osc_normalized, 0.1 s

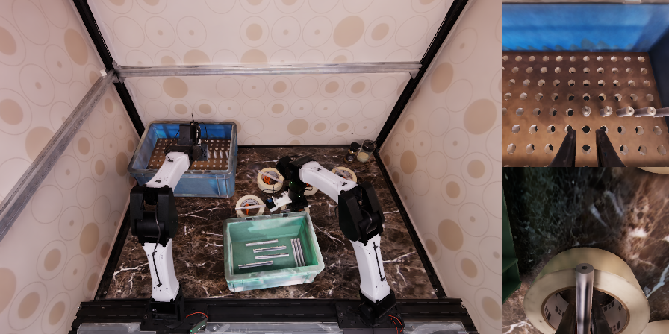R 360 -105 44, -8 -2 -100, 97 24 -8, 11. L 569 277 159, 72 -1 -70, -2 -100 0, 21. Camera -126 66 886, 64 0 -77, -1 -100 0

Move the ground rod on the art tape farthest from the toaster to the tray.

[-0.008, 0.002, 0.051, 0.018, 0.010, 0.000, 1.00, 0.000, 0.000, 0.000, 0.000, 0.000, 0.000, 0.54]
